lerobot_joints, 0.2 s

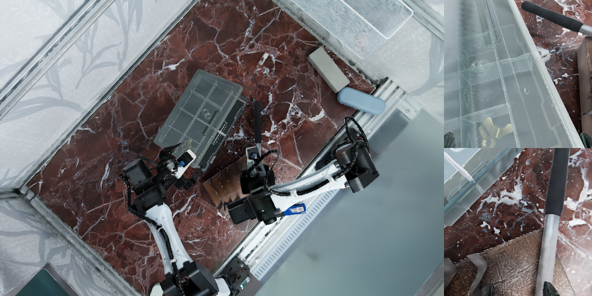R joints 68 107 82 -74 34 107, 205 -54 112, 46 -32 -82, -59 -81 -2, 36. L joints -15 113 83 -39 53 70, 374 60 125, -2 -82 -57, -100 7 -6, 95. Camera 265 17 1157, 5 -5 -100, -74 -67 0
{"right_j1.pos": 68.0, "right_j2.pos": 106.6, "right_j3.pos": 81.6, "right_j4.pos": -73.5, "right_j5.pos": 33.7, "right_j6.pos": 106.7, "right_grip.pos": 38, "left_j1.pos": -15.1, "left_j2.pos": 113.3, "left_j3.pos": 83.0, "left_j4.pos": -39.4, "left_j5.pos": 53.1, "left_j6.pos": 70.1, "left_grip.pos": 100}

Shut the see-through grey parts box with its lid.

{"right_j1.pos": 69.9, "right_j2.pos": 108.8, "right_j3.pos": 84.5, "right_j4.pos": -82.3, "right_j5.pos": 29.2, "right_j6.pos": 118.4, "right_grip.pos": 38, "left_j1.pos": -15.6, "left_j2.pos": 116.5, "left_j3.pos": 84.1, "left_j4.pos": -43.5, "left_j5.pos": 51.4, "left_j6.pos": 72.7, "left_grip.pos": 100}
